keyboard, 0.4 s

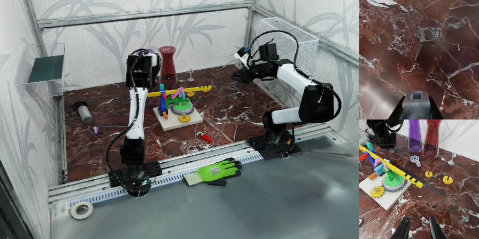R 249 641 1193, -73 46 51, 58 0 82, 25. L -200 804 1297, -41 89 21, 51 3 86, 26. Camera 861, 0 60 80, 100 0 0

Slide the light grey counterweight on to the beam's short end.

L> r2 w1 x26
